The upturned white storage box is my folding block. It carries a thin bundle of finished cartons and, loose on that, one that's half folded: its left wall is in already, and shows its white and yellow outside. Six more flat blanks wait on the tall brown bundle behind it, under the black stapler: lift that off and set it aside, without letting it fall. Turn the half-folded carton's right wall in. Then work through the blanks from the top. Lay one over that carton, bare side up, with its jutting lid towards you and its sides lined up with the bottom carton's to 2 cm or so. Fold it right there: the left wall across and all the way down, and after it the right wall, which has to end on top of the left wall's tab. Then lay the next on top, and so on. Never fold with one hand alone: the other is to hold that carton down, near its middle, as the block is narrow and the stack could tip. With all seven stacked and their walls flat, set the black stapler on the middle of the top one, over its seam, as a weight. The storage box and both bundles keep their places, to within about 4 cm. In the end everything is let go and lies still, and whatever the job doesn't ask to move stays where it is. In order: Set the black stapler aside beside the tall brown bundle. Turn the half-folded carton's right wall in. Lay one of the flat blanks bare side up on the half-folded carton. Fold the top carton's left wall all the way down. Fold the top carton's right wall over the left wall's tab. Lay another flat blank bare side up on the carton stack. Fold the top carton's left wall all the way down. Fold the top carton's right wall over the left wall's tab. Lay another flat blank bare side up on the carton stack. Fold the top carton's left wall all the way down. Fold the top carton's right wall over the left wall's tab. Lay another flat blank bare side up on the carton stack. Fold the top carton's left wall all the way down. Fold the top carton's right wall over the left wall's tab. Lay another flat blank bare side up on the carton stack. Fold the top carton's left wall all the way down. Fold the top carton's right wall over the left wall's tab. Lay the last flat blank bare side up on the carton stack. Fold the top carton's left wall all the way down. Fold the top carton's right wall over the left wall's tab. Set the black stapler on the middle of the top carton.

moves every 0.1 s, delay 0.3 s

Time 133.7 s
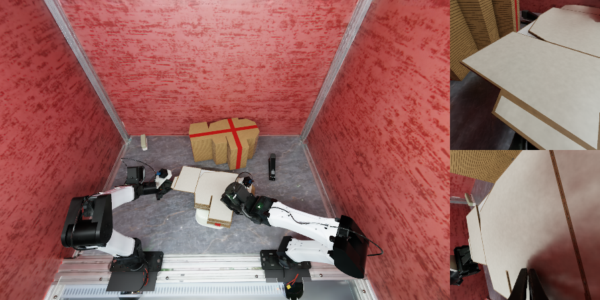C550 R501689348453567558565570472000 L444699365585539536538501408000

R522535483490499485500
R521535483490499485500
R522535483490499485500
R522535483490499485500
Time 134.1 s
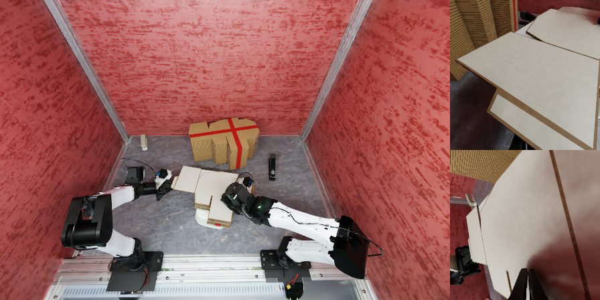C550 R501689348453566558565571472000 L444699364586539534538499407000

R521535483490499485500 L501497494496500500500
R522535483490499485500 L502494487490499500500
R522535483490499485500 L501479486488498502500
R522535483490499485500 L501466489488498504500
R521535483490499485500 L505454499491496508500
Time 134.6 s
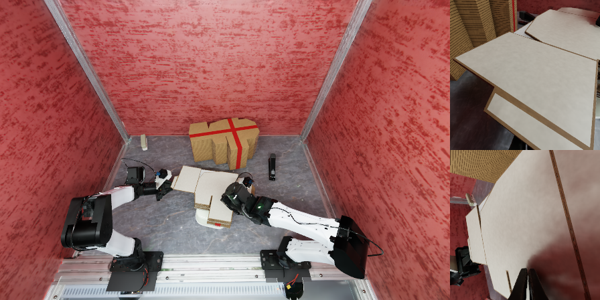C550 R501689348453566558565571472000 L444699363586539533537497407000

R522535483490499485500 L508453505492494511500
R521535483490499485500 L520460506493492512500
R521535483490499485500 L527466509495490512500
R522535483490499485500 L538477508497490512500
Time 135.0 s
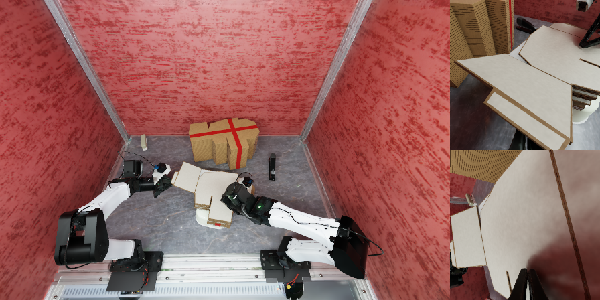C550 R501689348453566558565571472000 L447685362585542532537494407000

R522535483490499485500 L543484510500490511500
R521535483490499485500 L547496510501491510500
R521535483490499485500 L548503511503491510500
R521535483490499485500 L548513512504493509500
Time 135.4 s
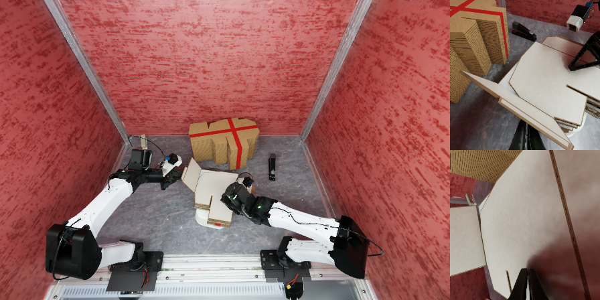C550 R501689348453566558565571472000 L460672360581550530537496407000

R522535483490499485500 L548521512504495508500
R522535483490499485500 L535527514504497505500
R521535483490499485500 L524529514505498503500
R521535483490499485500 L508531513503497503500
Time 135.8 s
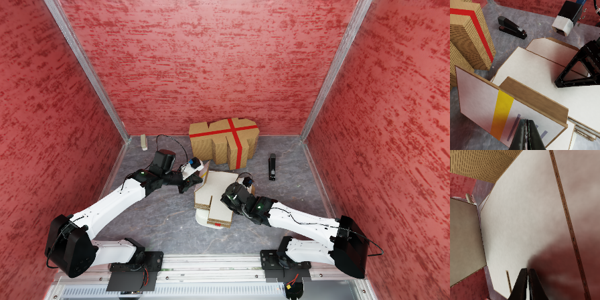C550 R501689348453566558565571472000 L478675356577558526533498406000

R521535483490499485500 L499537507500496505500
R507516488494496493500 L488544499494495510500
R493497493499492500500 L479550493490494513500
R511489487499484502500 L482539496492495511500
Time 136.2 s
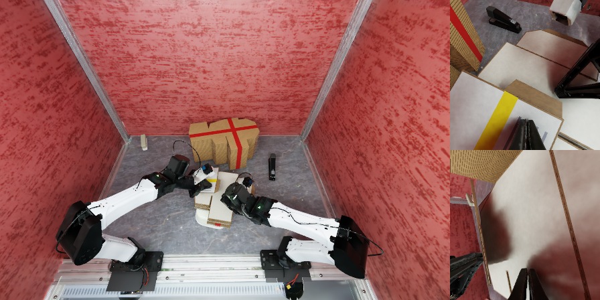C550 R501689348453566559565571472000 L485684355575562523531498405000

R530483481498477503500 L483537495492495511500
R545481483501477507500 L484536495492495511500
R545481486506478511500 L484536495492495511500
R538490487506479510500 L484536495492495511500
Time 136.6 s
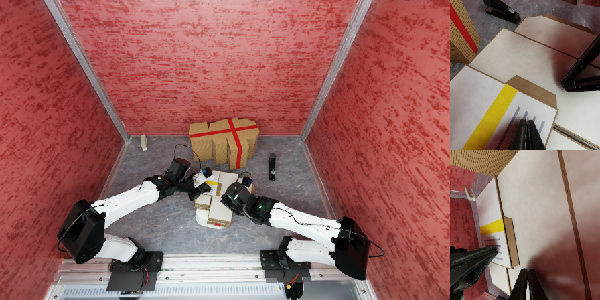C550 R502689347449567554566571475000 L484688354574564522531497405000

R533495487506480509500 L484536495492495511500
R527491489508481509500 L484536495492495511500
R524489489510481509500 L484536495492495511500
R527486499515485508500 L484536495492495512500
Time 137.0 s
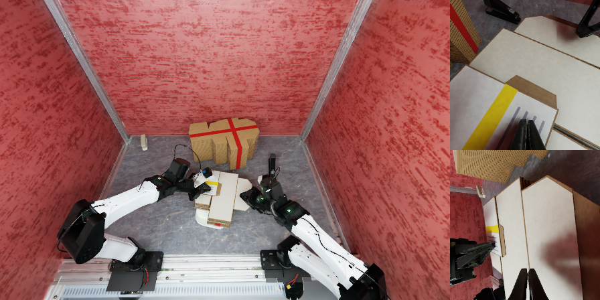C550 R521685347439560552561578482000 L484688354574563522531497405000

R531482509520489506500 L484536495492495512500
R530508520517498504500 L484536495492495512500
R526536528511505501500 L484536495492495511500
R496542518501507502500 L484536495492496511500
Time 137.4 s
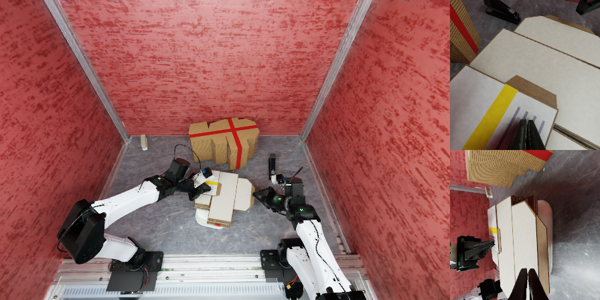C550 R535684349433552553555583490000 L484688354574563522531497405000

R474526513496508503500 L484536494492496511500
R472491508497507499500 L484536495492495512500
R486471506496509495500 L484537495491495512500
R497450516499516492500 L484537495491495512500
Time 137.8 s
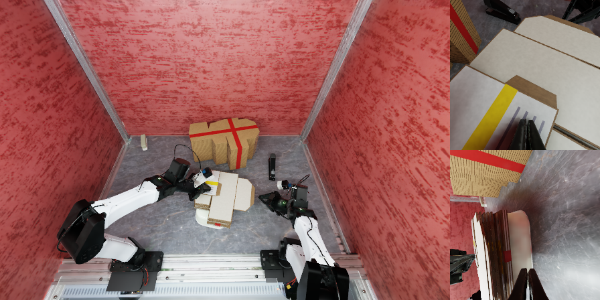C550 R540701351434553553552583482000 L484688354574563523531497405000

R496437523502520489500 L484536495492495511500
R479438525504520490500 L484536495492495511500
R469444527505520492500 L484536495492495511500
R456463526504518495500 L485535495492496511500
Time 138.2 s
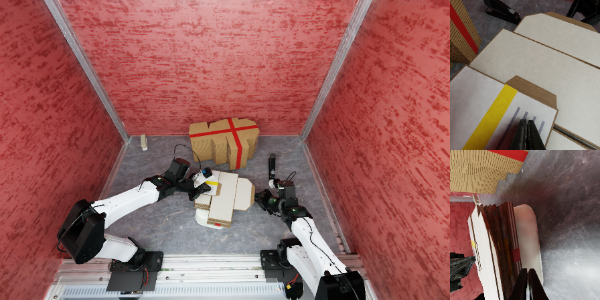C550 R532694352439559553556579477000 L484688354574563523531497405000

R450477526502517496500 L485535495492496511500
R450496520502513498500 L485535494492496511500
R452504517503509500500 L485535494491496511500
R471511508503505501500 L485535495491496511500
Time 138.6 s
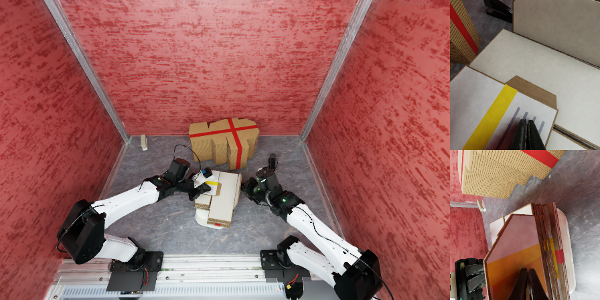C550 R516681355449564557563573475000 L484688354574563523531497405000

R485514500501502500500 L485535495492496511500
R506523489496501495500 L485535495492496511500
R519539478490500488500 L485535495491496511500
R520538478489499488500 L485535494491496511500
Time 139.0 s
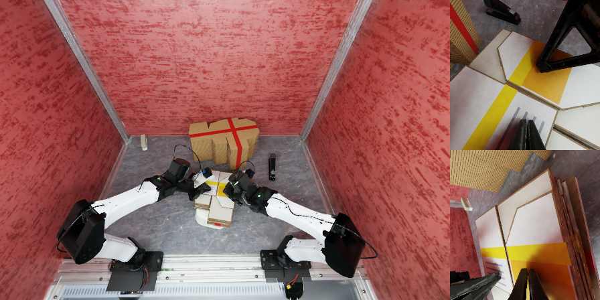C550 R503688356455569556567568470000 L484688354574563523531497405000

R519536479489499488500 L485535495492495511500
R519536479488499487500 L485535495492495511500
R519536479488499487500 L485535495492496511500
R519536479488499487500 L485535495492496511500
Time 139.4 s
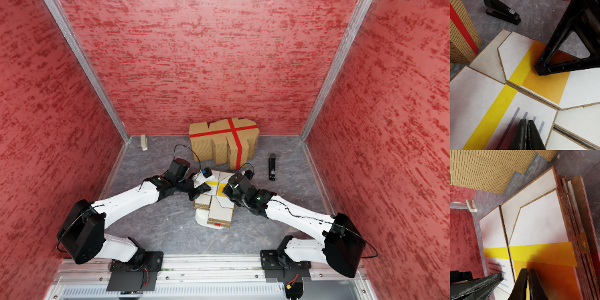C550 R502689356454566559565570472000 L484688354574563523531497405000

R519536479488499487500 L485535495492496511500
R519536479488499487500 L485535495492495511500
R519536479487499487500 L485535495491495511500
R510520487493498492500 L491520493494499506500
R502504494498497497500 L498506492496502502500
R516491486495494495500 L493489491497504501500
R531480478492490492500 L488473490497506500500
R548475481495488493514 L475468497502506495500
R556470490502488497505 L466464508509506489500
R558478506509488493506 L458471514512505487500
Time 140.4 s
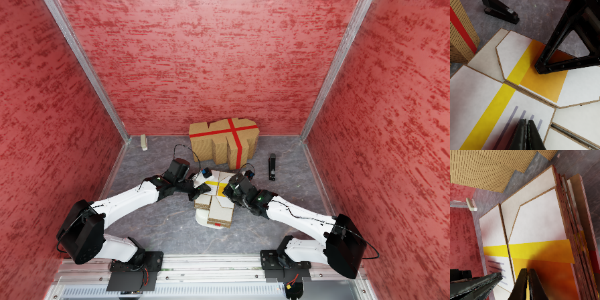C550 R504688355454568557567569472000 L483688353574564520530495405000

R557488517513488487500 L456482511512505487500
R555502534515488475519 L457493506510505489500
R556507548517489467515 L458495505510505489500
R554508559518489462524 L459492505511505489500
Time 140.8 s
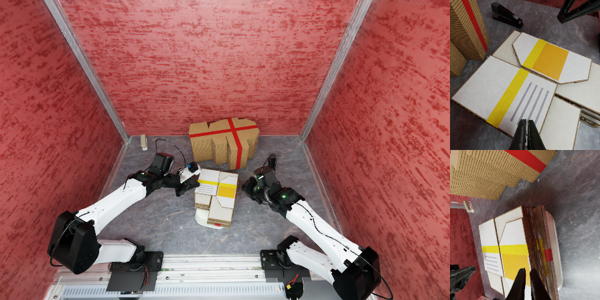C550 R524680356456570557571566474005 L470681356578559522530495405000

R554503567520490460517 L458491505511506489500
R553496571522490460525 L457494506510505490500
R553490574523491461517 L456496507509504490500
R548491567520493466521 L458492512510502491500
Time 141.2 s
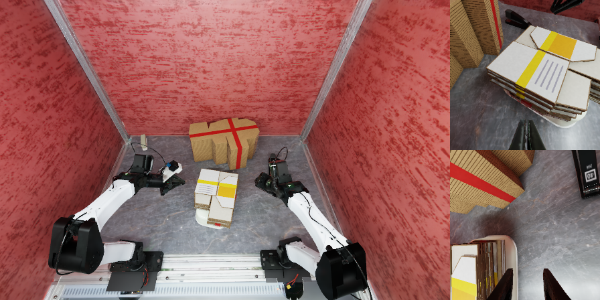C550 R543689367474577558588543482033 L454682359582550526532496405000

R543493560516495471513 L459489515510500492500
R530493543512498481510 L468490516508499495500
R520493531508500490500 L476492516506498497500
R511486522508500495500 L489492511505499498500
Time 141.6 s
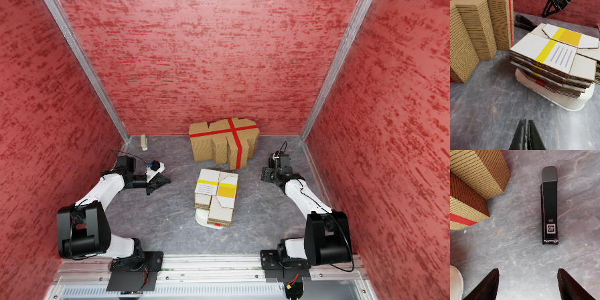C550 R558697383496577563599512492062 L437684362585543530535495406000

R507483518508500497500 L495492508505500498500
R505481516508500498500 L497492506505501499500
R504481515507500499500 L497492506504500499500
R504482515507501499500 L497492506504500499500
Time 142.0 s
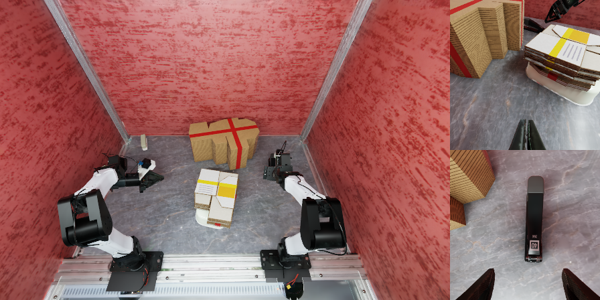C550 R563701389503577564600502494069 L430684365585540533537496407000

R503482514507501499500 L497492507504500499500
R502484512506501499500 L498493506503500499500
R502490508504500499500 L499496504
R501496504 L500498501
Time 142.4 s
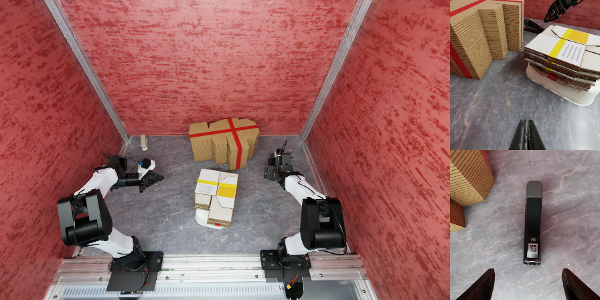C550 R564699390503575566600501494069 L430683366586540533537498407000

hold
hold
hold
hold
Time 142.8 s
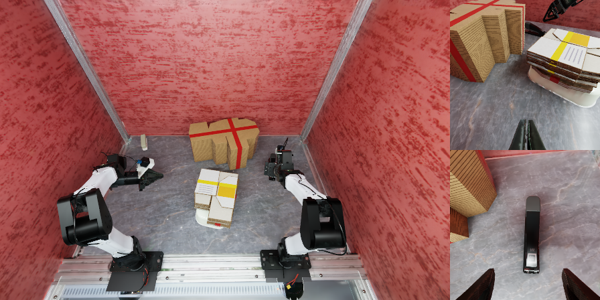C550 R564696393504572569600501494069 L430682367586538534537499407000

R501501509502501500500
R503501519506501500500
R507512531506502501495
R510521539506503501495
R510529538504503501492
R507531532503502501494
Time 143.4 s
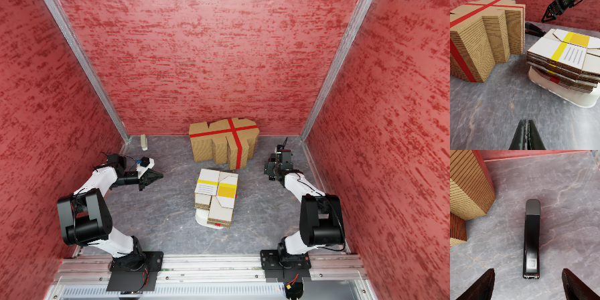C550 R565697396505571570600500493068 L430682367586538534537499407000

R504526522502501501493
R502521515501501501500
R500514509500501501488
R500511504499500501490
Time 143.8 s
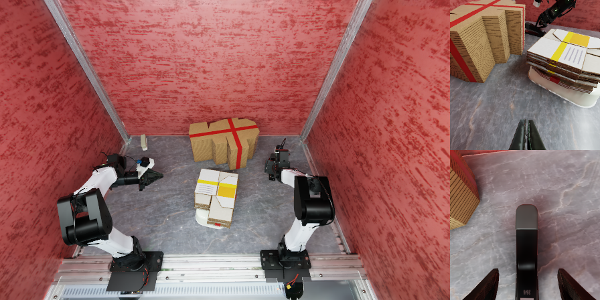C550 R568710405507572570600500490059 L430682367586538534537499407000

R500506501500500501494
R500503500
R499502500
R499503498
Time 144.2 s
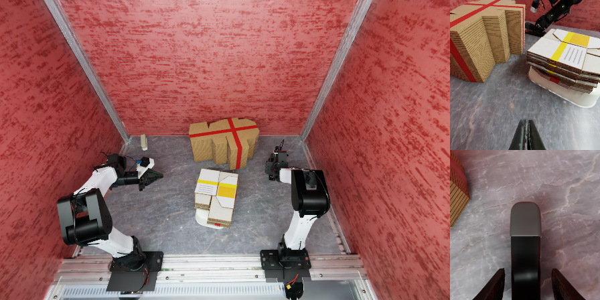C550 R569715408507572569599500490046 L430682367586538534537499407000

R499504498
R499504498
R499504498
R499504497
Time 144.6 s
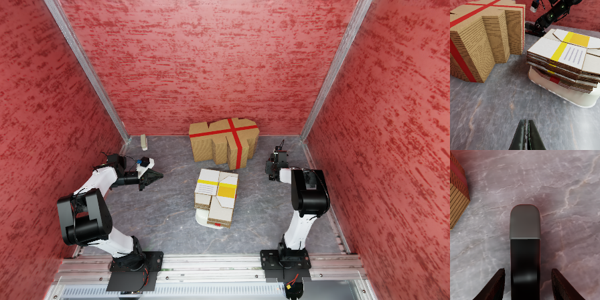C550 R569715408507571570599500490046 L430682367586538534537499407000

R499504497
R499503498
R500503497
R500503497
R500503498
R500502498
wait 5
R499500500500500500466
R499500500499500500466
R500500500500500500481
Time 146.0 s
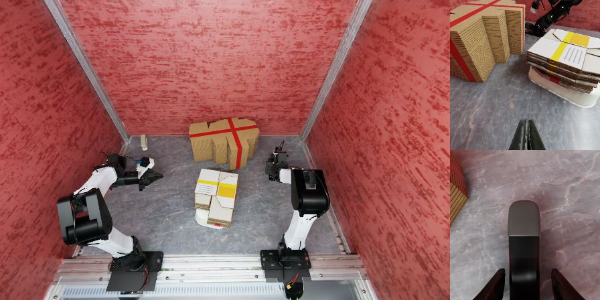C550 R569715408507572569599500489046 L430682367586538534537499407000

R501500500499501499486
R501500499499501499486
R501500499499501499486
R501495502501501499490
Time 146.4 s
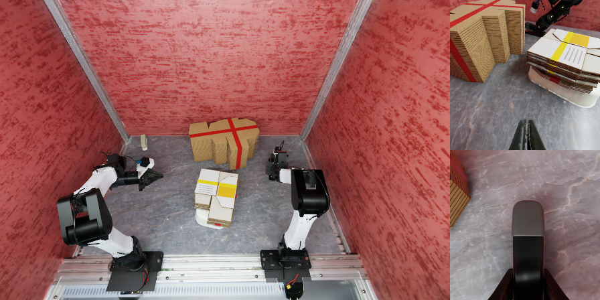C550 R568715408506572569600501490026 L430682367586538534537499407000

R501491506503501499490
R501484503501500499490
R501478499499500499490
R495461487497496499490
R490444476496492499490
R478429461499484500490
R467419456504476501490
R461420450506473502490
R457430443503471502490
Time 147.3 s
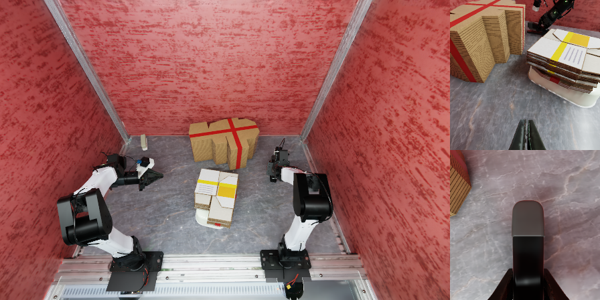C550 R568710401505578562600500492026 L430682367586538534537499407000

R456440442502473501490
R457443444502476500490
R448442458507479501490
R441438470512482502490
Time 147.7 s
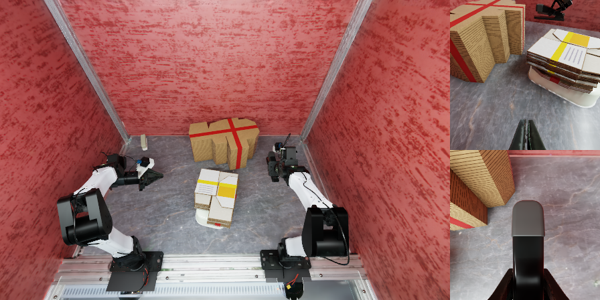C550 R559687387491575565599502512026 L430682367586538534537499407000

R429447479514483503490
R424457484514486505490
R421466484512486506490
R419468485511486507490
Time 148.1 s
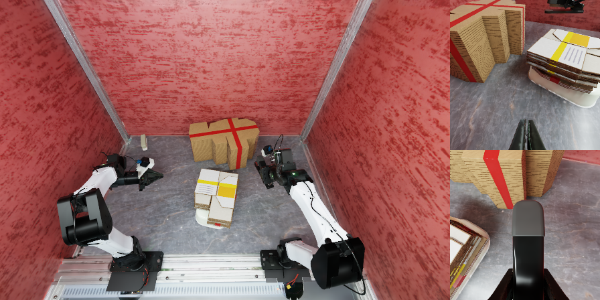C550 R542675372476575562594501535026 L430682367586538534537499407000

R417467488511486508490
R413465490512485510490
R419468491512486512490
R425471491512487513490
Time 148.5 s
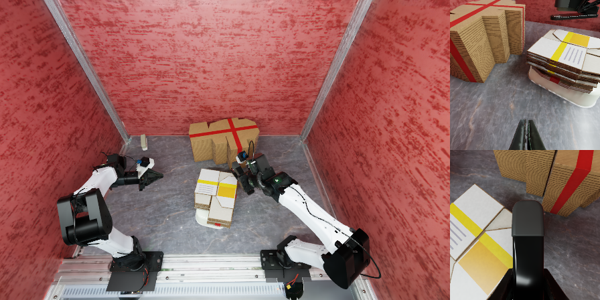C550 R516673362463575555583500555026 L430682367586538534537499407000

R451481497511492513490
R471489502510496512490
R487495506509499511490
R494503505506500507490
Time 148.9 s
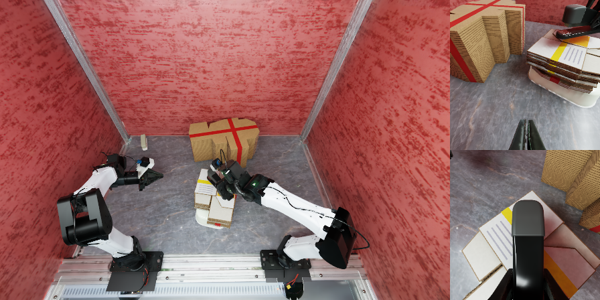C550 R493675354453574548572500570026 L430682367586538534537499407000

R497503503504500505490
R497500502503500503490
R499502500
R501504499501500500490
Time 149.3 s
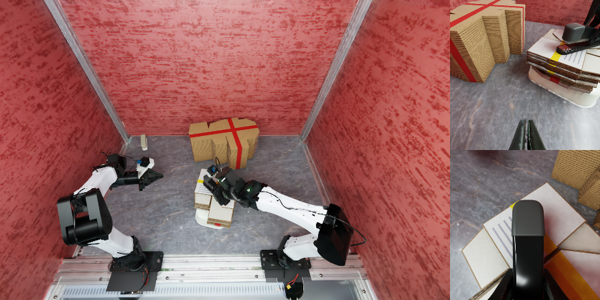C550 R490682353451573547570500572026 L430682367586538534537499407000

R502504499
R502504499
R502503499500500500532
R502502499500500500532
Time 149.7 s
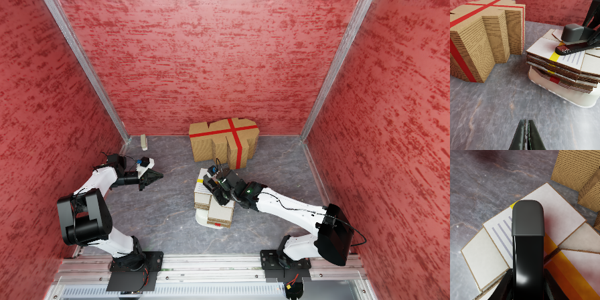C550 R490683353450572548570501571026 L430682367586538534537499407000

R501501499500500500523
R499497500
R499497500
R499497500
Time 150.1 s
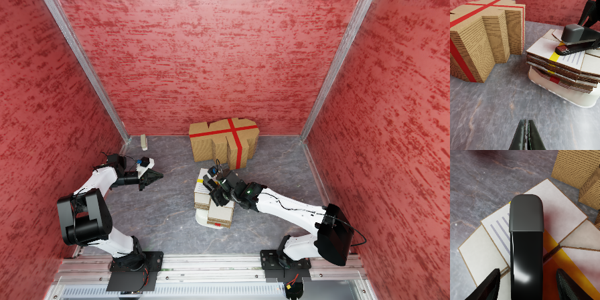C550 R491684353451573548570500571057 L430682367586538534537499407000

R499496500
R499497500
R499497501
R499497500
R500497501
R499497501
R499497501
R499497500
R499497500
R499497500
R500497501
R500497501
R499497501
R499497500
R499497500
R499497500
R499497500
R499498500
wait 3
R507498495498500497500
R515497490495501493500
R520478484494499492500
R523462480494498491500
R540462472495496494500
R557472464496495496500
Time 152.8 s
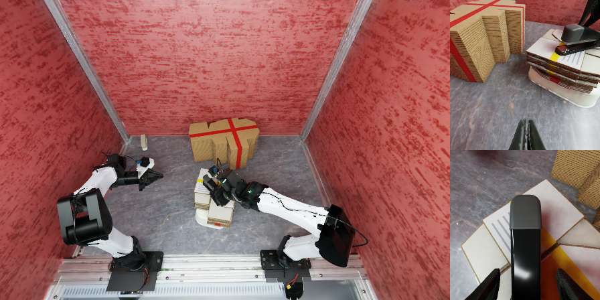C550 R492682352452574547570500571057 L430682367586538534537499407000

R569492462496495495500
R568504465496496495500
R549514477495498495500
R531517486495500496500
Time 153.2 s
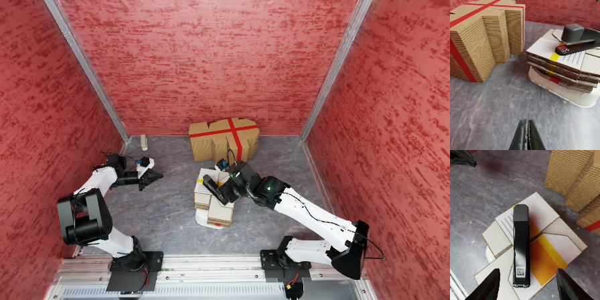C550 R502663347449570549570501572057 L430682367586538534537499407000

R513518492495499495500
R504519494494498495500
R501520495494497495500
R501520495494497495500
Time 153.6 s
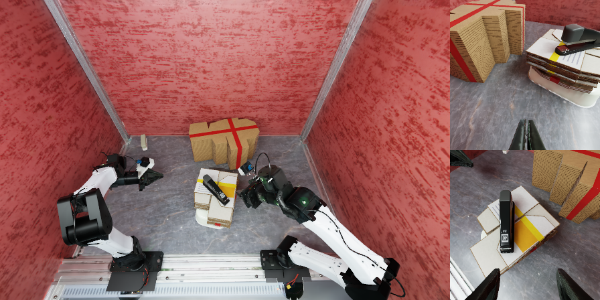C550 R518658341448566554572500569057 L430682367586538534537499407000

R501520495494497495500
R500519496494497495500
R500516496495498496500
R500510497497499498500
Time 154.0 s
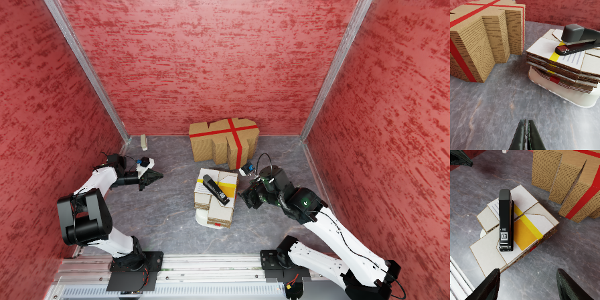C550 R519658341448567553572500570057 L430682367586538534537499407000

R500505498
hold
R500498500
R500497500
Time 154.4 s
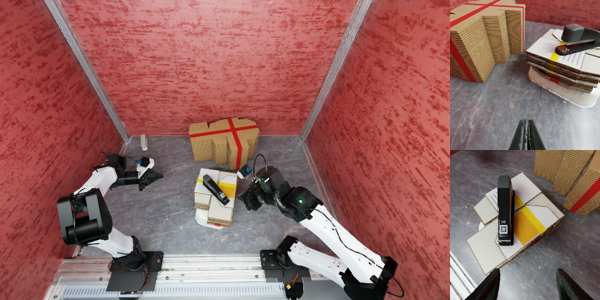C550 R519663340451572549571500571057 L430682367586538534537499407000

R500498500
R500498500
R500498500
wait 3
L500500500500500500540
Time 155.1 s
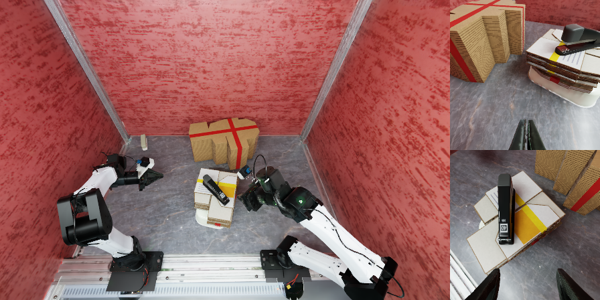C550 R519664340450572549570501571057 L430682367586538534537499407000

L500500500500500500540
L500500500500500500540
L500500500500500500519
L500500500500500500512
hold
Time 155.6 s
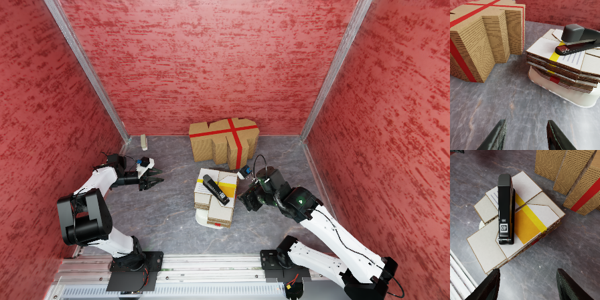C550 R519663340450572549570501571057 L430682367586538534537499407042

hold
hold
hold
hold
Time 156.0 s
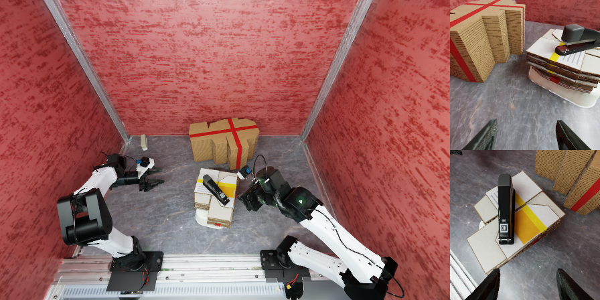C550 R519663340450572549570501571057 L430682367586538534537499407057

hold
hold
hold
hold
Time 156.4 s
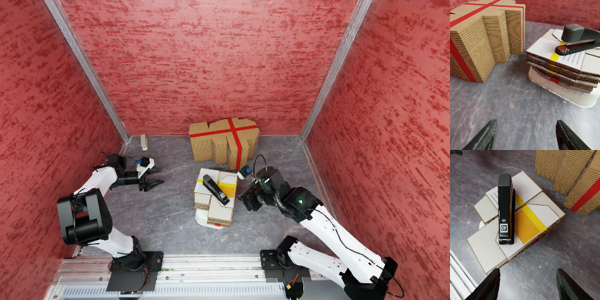C550 R519663340450572549570501571057 L430682367586538534537499407057

hold
hold
hold
hold
